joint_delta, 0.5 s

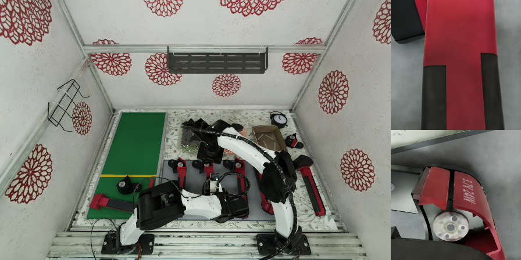R joints 43 119 108 -75 2 57, 317 -22 128, 13 4 -99, -25 -97 -7, 56. L joints -76 120 72 -35 -51 -80, 216 -39 35, 78 10 -61, 11 -99 -1, 36. Camera -133 32 892, 63 1 -77, 0 -100 -1

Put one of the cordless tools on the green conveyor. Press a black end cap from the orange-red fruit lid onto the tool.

R500502493507499500459 L500500500500500500464
